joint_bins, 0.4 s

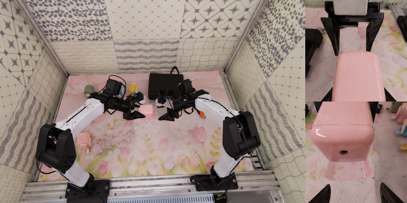R joints 20 99 71 -37 -50 -60, 318 -55 156, -1 81 -59, 100 1 0, 69. L joints -23 97 73 -37 49 52, 309 36 194, -1 -83 -55, -100 -1 2, 54. Camera -100 9 906, 55 -3 -84, -5 -100 0

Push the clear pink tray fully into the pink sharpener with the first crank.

129 127 126 133 128 132 60 128 128 128 128 128 128 100
